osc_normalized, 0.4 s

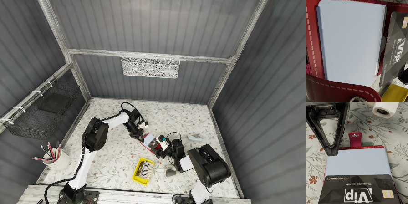R 307 -101 41, 56 72 -41, 78 -62 -1, 85. L 337 1 30, -38 -60 -71, -38 -59 71, 0. Camera -78 -69 843, 70 1 -71, 5 -100 3

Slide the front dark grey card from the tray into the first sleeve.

[-0.001, 0.003, 0.001, 0.003, -0.006, 0.009, -0.72, 0.005, 0.004, -0.048, -0.007, -0.005, -0.003, 1.00]
